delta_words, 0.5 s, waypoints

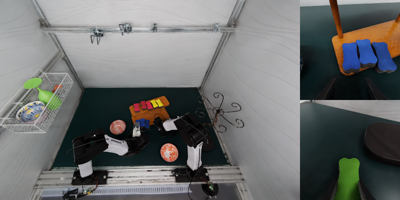R 226 851 454, 74 49 46, 51 4 -86, 29. L -86 835 409, -1 45 89, 100 1 1, 45. Camera 879, 0 76 64, 100 -1 0

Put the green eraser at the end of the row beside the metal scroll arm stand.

R right 2 down 7 near 2 tipnear 2 tipright 2 close 11 L left 2 down 7 away 2 tipnear 1 tipright 1 close 1
